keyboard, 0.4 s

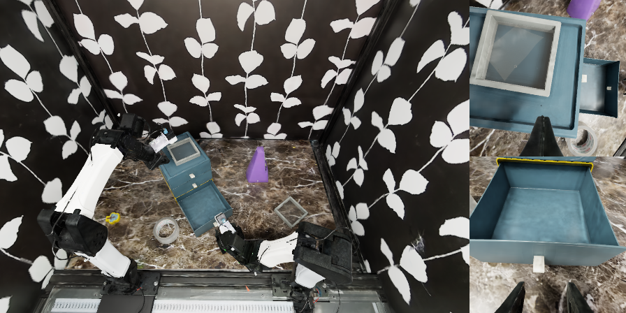R -40 846 315, -46 55 70, 83 -1 56, 44. L -253 628 494, 41 84 35, 67 -2 -75, 0. Camera 904, 1 77 64, 100 -2 0

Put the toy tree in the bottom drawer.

R> d25 r4 s18 k1 l3 L> a26 f2 s11 i3 q2 l2
